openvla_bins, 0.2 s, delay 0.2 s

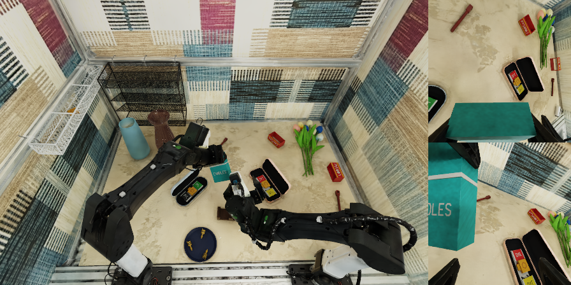R 105 150 802, -1 -55 83, 92 -33 -21, 88. L 8 61 812, 51 14 85, 85 -24 -47, 69. Camera 875, -1 -63 -77

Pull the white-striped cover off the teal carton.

121 129 121 140 138 118 243 133 124 131 125 129 126 174
